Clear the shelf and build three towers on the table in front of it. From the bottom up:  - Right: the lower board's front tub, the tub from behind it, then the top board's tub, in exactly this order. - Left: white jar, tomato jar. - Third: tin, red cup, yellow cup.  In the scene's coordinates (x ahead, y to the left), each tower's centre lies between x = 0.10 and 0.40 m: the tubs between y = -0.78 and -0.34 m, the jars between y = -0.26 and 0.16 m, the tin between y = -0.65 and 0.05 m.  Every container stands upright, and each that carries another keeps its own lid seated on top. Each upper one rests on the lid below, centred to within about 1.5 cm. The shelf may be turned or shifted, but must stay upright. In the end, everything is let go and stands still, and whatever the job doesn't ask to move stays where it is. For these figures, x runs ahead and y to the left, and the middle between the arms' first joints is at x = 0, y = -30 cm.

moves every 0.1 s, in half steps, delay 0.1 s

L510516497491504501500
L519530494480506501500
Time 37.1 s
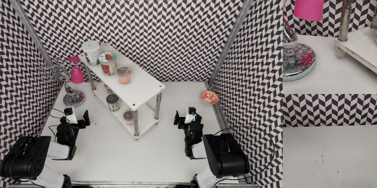C550 R561689374503518598600500497091 L407688373491514599600496509090

L542532490471516502500
L564522487470522502500
L582498492475528504500
L589490494477532504500
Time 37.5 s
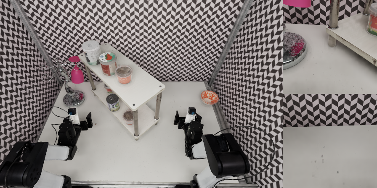C550 R561689374503518598600500497091 L417689372502525597600497499090

L568498495479526505500
L567498493478526507500
L573496493478526509500
L568490495483524506500
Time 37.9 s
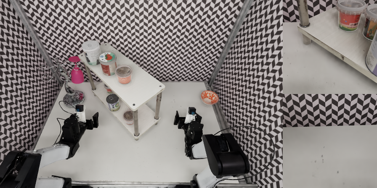C550 R561689374503518598600500497091 L429687371514533593599498485090

L563484496485524507500
L553488496486520508500
L551488495487520506500
L542486496492516505500
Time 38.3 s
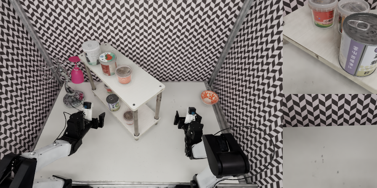C550 R561689374503518598600500497091 L437685371522538590597499477090

L531484497494512504500
L529484498497510503500
L528480500497510503500
L525478501499510502500
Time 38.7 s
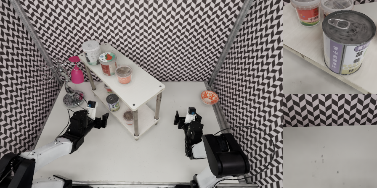C550 R561689374503518598600500497091 L441685371525541587596500472090

L523478502499510502500
L523478502501510503500
L525476503501510503500
L521478501502508501500
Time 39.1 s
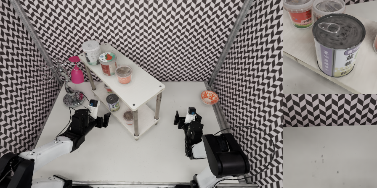C550 R561689374503518598600500497091 L443683371528542586595500469090

L513482500
L508488501
L506488500
L506486500
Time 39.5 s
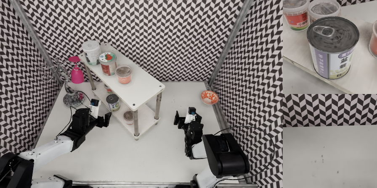C550 R561689374503518598600500497091 L444683371529542586595500468090

L506486500
L506486502
L504486501
L504490501
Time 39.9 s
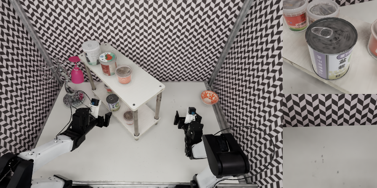C550 R561689374503518598600500497091 L445682371530542586594500467090

L503494499
hold
hold
hold
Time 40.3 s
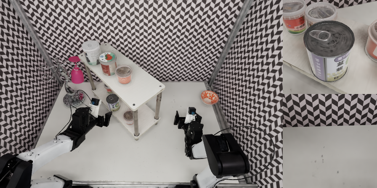C550 R561689374503518598600500497091 L446681371530541586594500466090

hold
L503500514504498500500
L507498526508498496500
L514516548507498498500
L520538563
L518542560
L520536563503498499500
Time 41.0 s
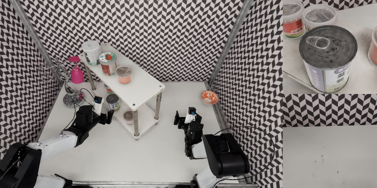C550 R561689374503518598600500497091 L448687378530542586594500466090

L520520563504498500500
L521514565
L514518550503498499500
L510522538
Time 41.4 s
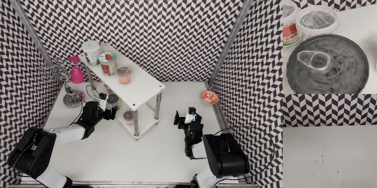C550 R561689374503518598600500497091 L451689387531541586594500466090

L507522532
L508520531
L505520527
L504522523497498501500
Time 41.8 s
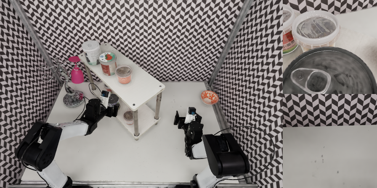C550 R561689374503518598600500497091 L453690392531540586594500466090

L502522518
L502524518
L503528516
L501530515
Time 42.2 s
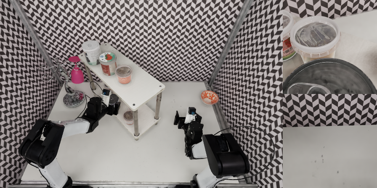C550 R561689374503518598600500497091 L454690394531540587594500466090

L500526511
L498524506
L497524503
L497526503
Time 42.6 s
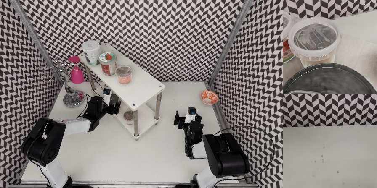C550 R561689374503518598600500497091 L454690395531540587594500466090

L497524503
L497520503
L497510503
hold
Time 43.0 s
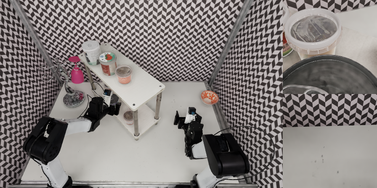C550 R561689374503518598600500497091 L454693395530542585594500466090

hold
hold
hold
hold
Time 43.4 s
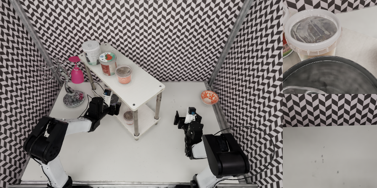C550 R561689374503518598600500497091 L454693396530541586594500466090

hold
L501500498500500500460
L501500498500500500460
L498500499500500500460
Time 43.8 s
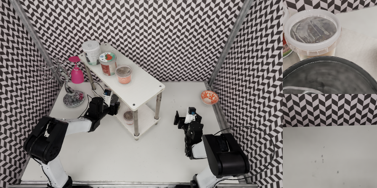C550 R561689374503518598600500497091 L454693396530541586594500466073

L498500499500500500460
L500500500500500500460
L500498489496500500490
L494496481493500502490
L490474462493502502490
L487452444493502502490
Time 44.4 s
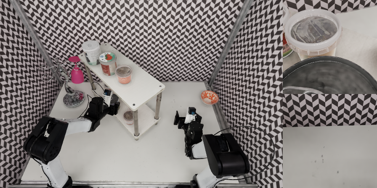C550 R561689374503518598600500497091 L454693395530543585594500466073

L493446421497506501490
L501442411504508500490
L510456410505510498490
L514478409505512498490
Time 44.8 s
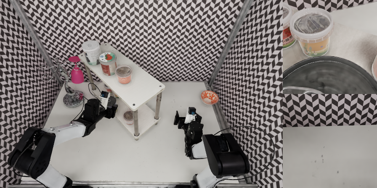C550 R561689374503518598600500497091 L454686383533543584593500463073

L514488409505512498490
L515494412505514498490
L520492416508516496490
L523492419510516495490
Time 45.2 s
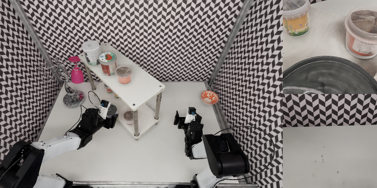C550 R561689374503518598600500497091 L457688367540545580590500456073

L526496422510518495490
L531502426513520494490
L536504432514520492490
L537504439516520491490
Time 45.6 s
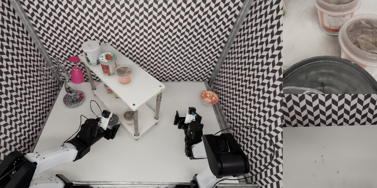C550 R561689374503518598600500497091 L461693355547545576585500447073

L536514449516518491490
L531516462517516489490
L527516474515512488490
L518516485514508492490
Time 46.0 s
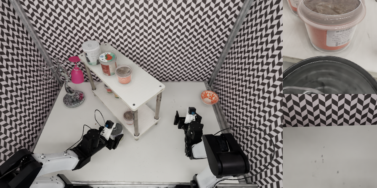C550 R561689374503518598600500497091 L465702347554545572580500440073

L514506497514504490490
L509500503514502490490
L506498502512502491490
L506490502512502491490
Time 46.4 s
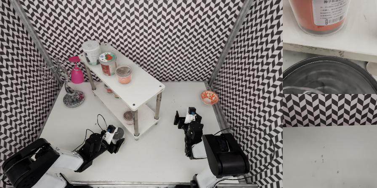C550 R561689374503518598600500497091 L466708346555544571579500439073

L504488501511502493490
L503492499508502496490
L500498496
L498502495503502499490
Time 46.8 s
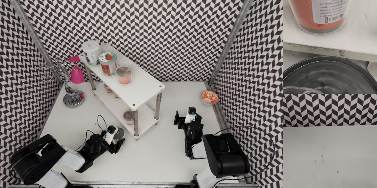C550 R561689374503518598600500497091 L466708346555542572579500439073

L496506492
L498502493
L498498493
L498498493
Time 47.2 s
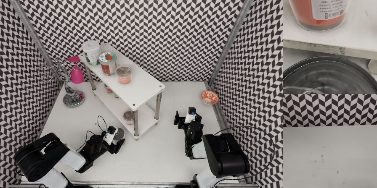C550 R561689374503518598600500497091 L466709346555542572579500439073

L498498493
L498498493
L498498493
L498500493
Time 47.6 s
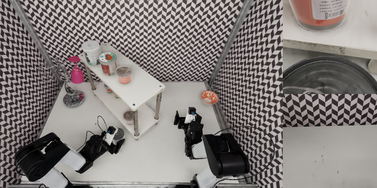C550 R561689374503518598600500497091 L466709346556542572579500439073

L500498496
hold
hold
hold
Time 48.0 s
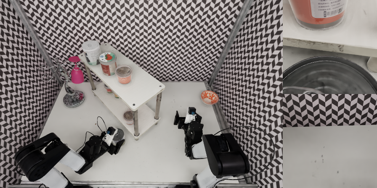C550 R561689374503518598600500497091 L466709345556541572579500438073

L500498500499500502518
L500498500499500502518
L500498500499500502516
hold
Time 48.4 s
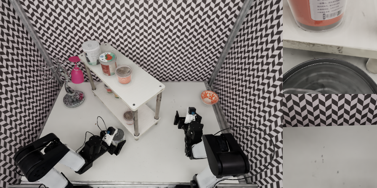C550 R561689374503518598600500497091 L466708345557540572578501438089

L498508499
L498506499
L491516488488498509500
L482526479482498515500
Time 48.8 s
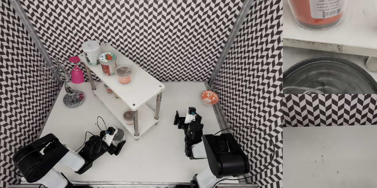C550 R561689374503518598600500497091 L466709345556543571578501438089

L477500470482500515500
L475478463483502513500
L485440467491508507500
L493420472495516502500
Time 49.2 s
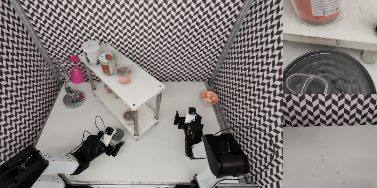C550 R561689374503518598600500497091 L463701341556545570578501437089

L503424492497528501500
L507434509500538500500
L506464530497542503500
L511478534499544502500
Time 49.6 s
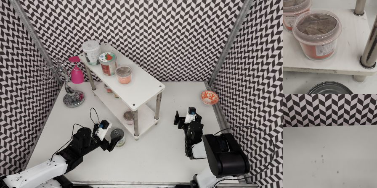C550 R561689374503518598600500497091 L463686345564540565571502429089

L516490525497538501500
L517494519500534500500
L514494520501528498500
L509496527501522498500
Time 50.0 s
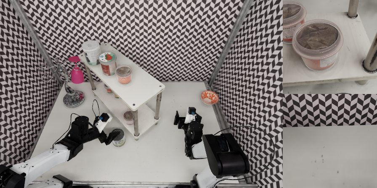C550 R561689374503518598600500497091 L463685351573541554559502419089

L508498520501518498500
L507496515501514498500
L505496515501512498500
L504498518498510499500
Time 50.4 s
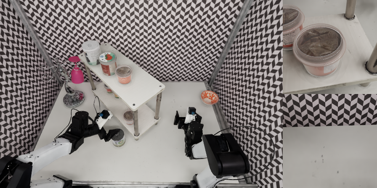C550 R561689374503518598600500497091 L463685353576541550555502416089

L501500520498508499500
L499500519498506499500
L499502519
L501502515
